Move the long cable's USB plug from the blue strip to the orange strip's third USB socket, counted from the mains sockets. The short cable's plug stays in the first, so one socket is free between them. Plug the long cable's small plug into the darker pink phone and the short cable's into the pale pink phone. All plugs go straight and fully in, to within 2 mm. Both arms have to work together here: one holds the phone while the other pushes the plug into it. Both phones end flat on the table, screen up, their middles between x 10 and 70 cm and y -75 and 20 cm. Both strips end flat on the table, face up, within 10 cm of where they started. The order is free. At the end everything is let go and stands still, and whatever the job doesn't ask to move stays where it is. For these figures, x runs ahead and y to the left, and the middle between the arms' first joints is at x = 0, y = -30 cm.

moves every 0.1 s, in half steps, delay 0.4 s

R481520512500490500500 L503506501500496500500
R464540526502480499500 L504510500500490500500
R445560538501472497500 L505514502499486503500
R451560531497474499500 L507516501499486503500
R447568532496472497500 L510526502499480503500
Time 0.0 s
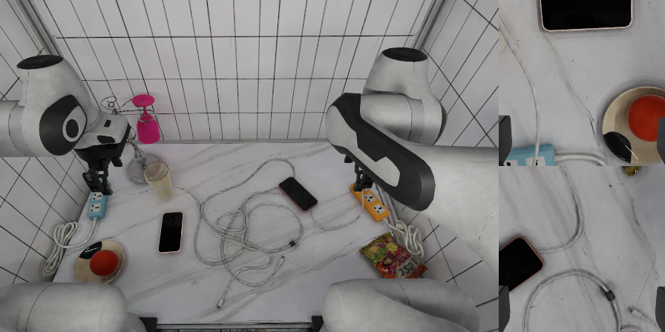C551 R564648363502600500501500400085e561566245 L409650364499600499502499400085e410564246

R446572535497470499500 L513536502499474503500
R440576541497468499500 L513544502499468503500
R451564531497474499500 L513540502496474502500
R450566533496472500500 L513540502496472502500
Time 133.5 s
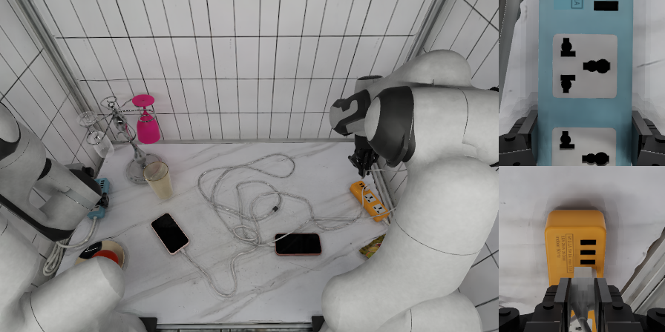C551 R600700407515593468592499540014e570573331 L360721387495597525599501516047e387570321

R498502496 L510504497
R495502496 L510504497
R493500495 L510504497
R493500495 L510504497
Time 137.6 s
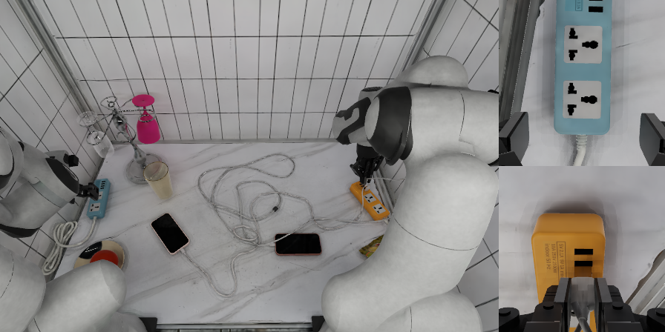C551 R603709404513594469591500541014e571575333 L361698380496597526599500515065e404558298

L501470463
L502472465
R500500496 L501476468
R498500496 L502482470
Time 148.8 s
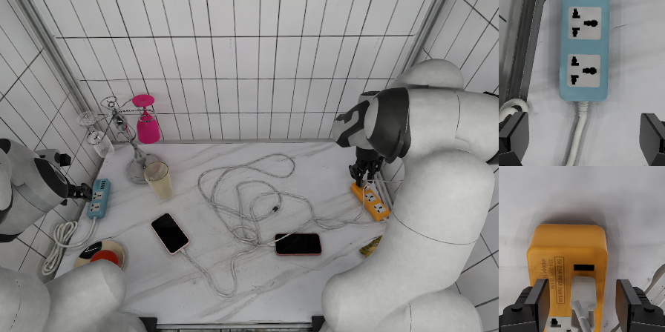C551 R603713405513594469591501541041e572577335 L362690374496597525599500516065e411556285

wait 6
R497486504
R496470509
R491442518
R485416524
R483396527
R479388529
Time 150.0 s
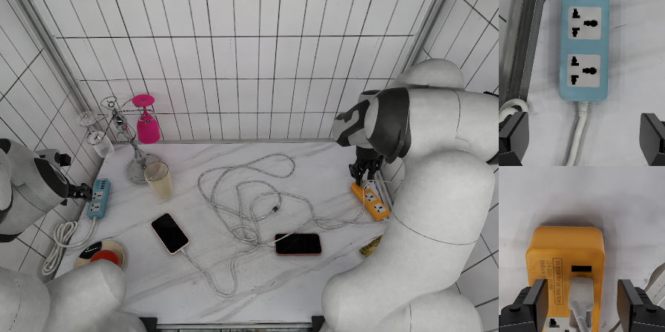C551 R603712406513594470591500541042e572577335 L362690374496597525599500516065e411556285

R478388527
R475394526
R477414521
R478432518
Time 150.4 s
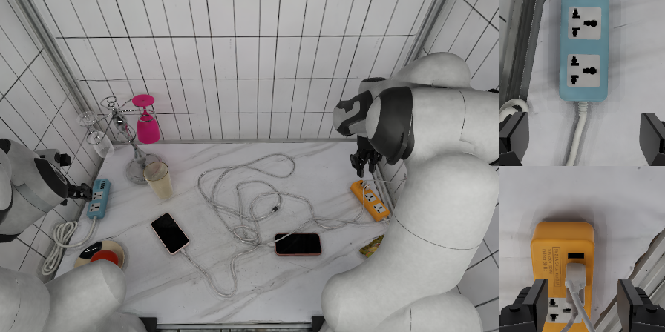C551 R603701410514594470591499541042e571575332 L362690374496597525599500516065e411556285

R481460510
R483482502
R486496499
R486502496497500506500
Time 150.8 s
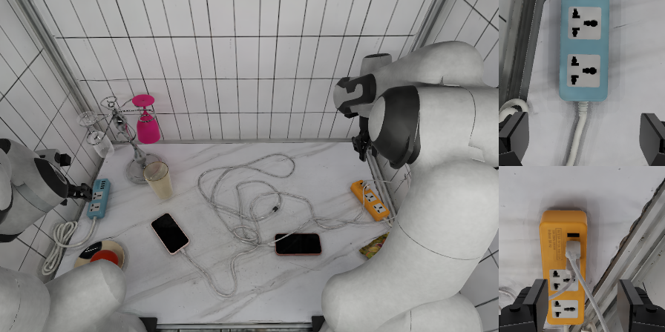C551 R601686414515594470591498540042e570572328 L362690374496597525599500516065e411556285

R486502496
R486502496
R492502497
R495502498
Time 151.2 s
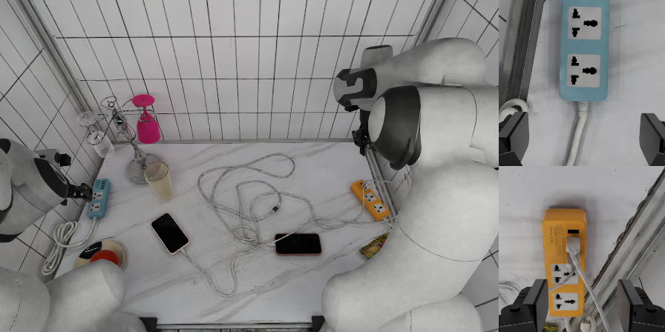C551 R601682416515594470592498540042e570571328 L362690374496597525599500516065e411556285

hold
hold
hold
R504500503
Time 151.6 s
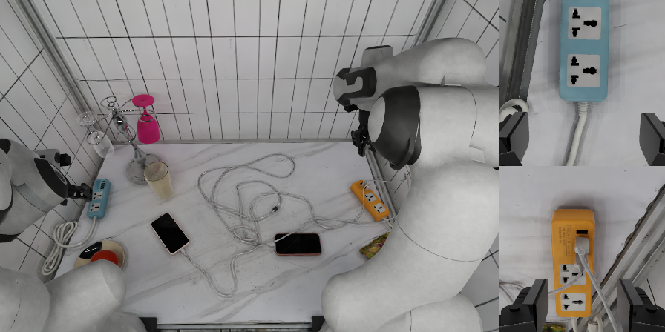C551 R599682415513594469592501540042e570571328 L362690374496597525599500516065e411556285

hold
hold
hold
hold
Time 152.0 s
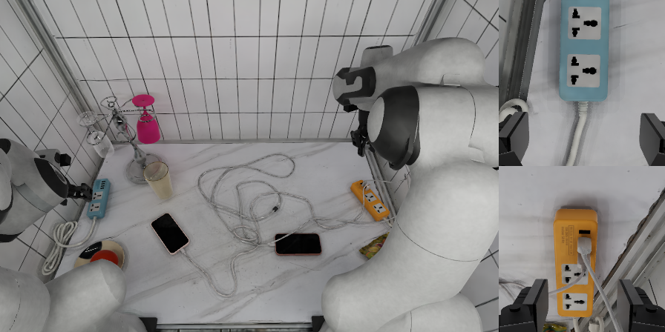C551 R599682415512594469591501540042e570571328 L362690374496597525599500516065e411556285

hold
hold
hold
hold
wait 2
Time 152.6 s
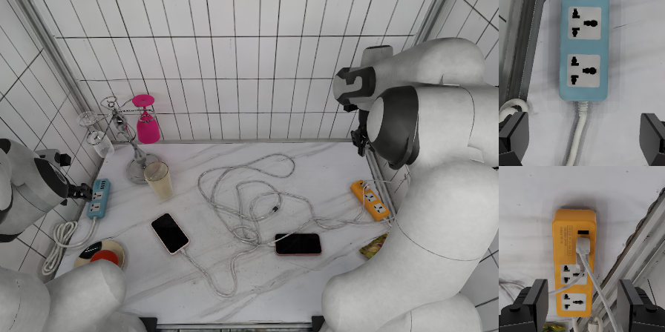C551 R599682415512594469591501540042e570571328 L362690374496597525599500516065e411556285

hold
hold
hold
hold
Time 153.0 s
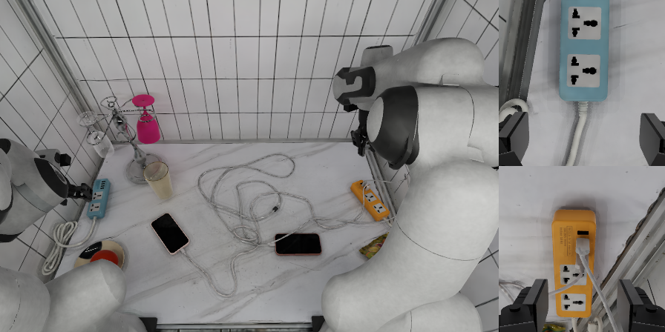C551 R599682415512594469591501540042e570572328 L362690374496597525599500516065e411556285

done
